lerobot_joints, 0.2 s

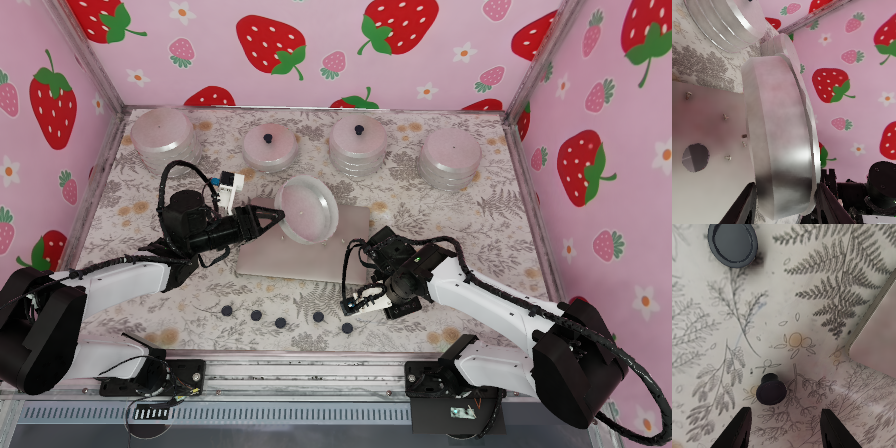R joints 42 67 37 -49 1 -70, 158 -172 52, 15 11 -98, 92 34 18, 47. L joints -24 77 27 31 37 -53, 290 66 162, 45 -86 -25, -27 -39 88, 41. Camera -144 -49 891, 50 -1 -87, 0 -100 2
{"right_j1.pos": 42.0, "right_j2.pos": 67.4, "right_j3.pos": 37.2, "right_j4.pos": -49.0, "right_j5.pos": 1.3, "right_j6.pos": -69.6, "right_grip.pos": 51, "left_j1.pos": -24.4, "left_j2.pos": 77.3, "left_j3.pos": 27.4, "left_j4.pos": 31.3, "left_j5.pos": 36.8, "left_j6.pos": -53.4, "left_grip.pos": 45}

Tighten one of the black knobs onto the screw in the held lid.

{"right_j1.pos": 41.5, "right_j2.pos": 67.3, "right_j3.pos": 37.2, "right_j4.pos": -50.4, "right_j5.pos": 0.6, "right_j6.pos": -69.9, "right_grip.pos": 52, "left_j1.pos": -24.2, "left_j2.pos": 77.2, "left_j3.pos": 27.5, "left_j4.pos": 31.7, "left_j5.pos": 36.9, "left_j6.pos": -53.4, "left_grip.pos": 32}
